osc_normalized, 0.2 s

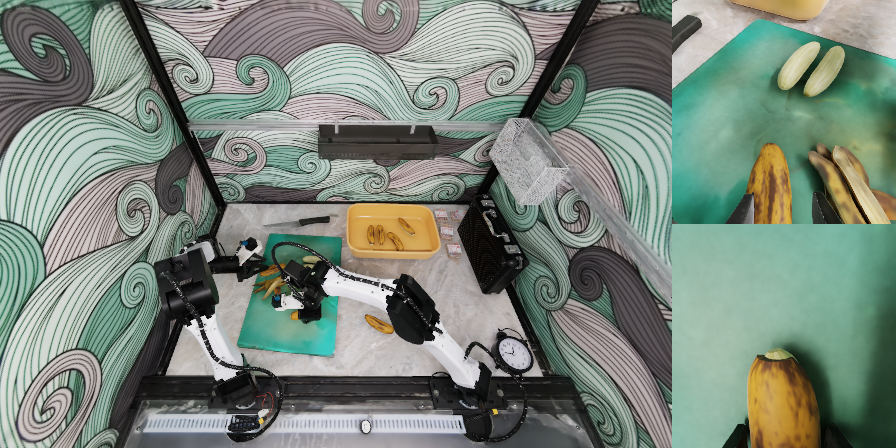R 220 156 26, -6 24 -97, 100 4 -5, 41. L 378 310 79, 33 -80 -50, -92 -40 2, 30. Camera -134 62 892, 65 0 -76, 0 -100 0

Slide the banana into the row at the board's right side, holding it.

[-0.001, -0.001, 0.071, -0.006, 0.002, 0.003, 0.10, -0.127, -0.066, 0.065, -0.012, 0.012, -0.048, 0.33]
